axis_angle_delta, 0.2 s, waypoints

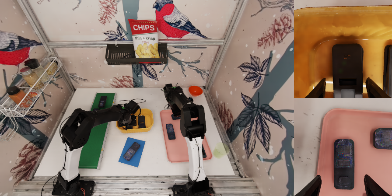R 465 -271 66, 16 -40 -90, -97 -24 -6, 66. L 383 74 26, 34 5 -94, 14 -99 0, 62. Camera -131 -86 847, 68 4 -74, 4 -100 -1

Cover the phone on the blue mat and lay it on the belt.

right position: 0.0 0.0 0.0; rotation: -0.61 -0.74 -0.29 0.1; gripper: 6.6
left position: 0.1 -0.2 0.3; rotation: -0.86 0.45 -0.25 0.3; gripper: 6.2
